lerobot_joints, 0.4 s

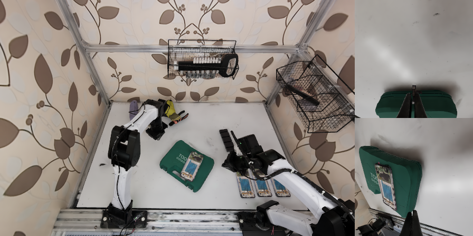R joints 21 64 42 -42 -21 55, 214 -153 122, 24 50 -83, -39 -74 -55, 0. L joints -19 121 104 -76 -1 -69, 382 179 96, -3 2 -100, 77 -64 -3, 3. Camera -135 62 899, 63 1 -77, 1 -100 -1
{"right_j1.pos": 21.4, "right_j2.pos": 64.1, "right_j3.pos": 42.3, "right_j4.pos": -41.8, "right_j5.pos": -21.3, "right_j6.pos": 54.8, "right_grip.pos": 0, "left_j1.pos": -19.3, "left_j2.pos": 121.1, "left_j3.pos": 104.5, "left_j4.pos": -75.9, "left_j5.pos": -0.6, "left_j6.pos": -68.6, "left_grip.pos": 4}

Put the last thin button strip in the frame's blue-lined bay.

{"right_j1.pos": 21.4, "right_j2.pos": 64.1, "right_j3.pos": 42.3, "right_j4.pos": -41.8, "right_j5.pos": -21.3, "right_j6.pos": 54.8, "right_grip.pos": 0, "left_j1.pos": -35.4, "left_j2.pos": 113.5, "left_j3.pos": 97.9, "left_j4.pos": -75.9, "left_j5.pos": -0.5, "left_j6.pos": -42.1, "left_grip.pos": 0}
